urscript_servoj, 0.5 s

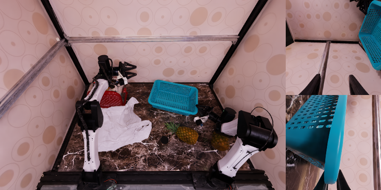R joints -19 112 37 59 -62 -110, 416 -325 98, 77 62 -14, 5 15 99, 12. L joints -2 135 124 9 85 90, 538 113 322, 4 -100 0, -2 0 -100, 47. Camera -53 64 796, 64 0 -77, -1 -100 0
servoj([-0.3315, 1.9581, 0.6513, 1.0269, -1.0773, -1.9178]) # right
rq_move(221) # right
servoj([-0.0400, 2.3486, 2.1687, 0.1607, 1.4824, 1.5776]) # left
rq_move(120) # left

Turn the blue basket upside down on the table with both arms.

servoj([-0.3254, 1.9640, 0.6591, 1.0229, -1.0526, -1.9086]) # right
rq_move(255) # right
rq_move(122) # left
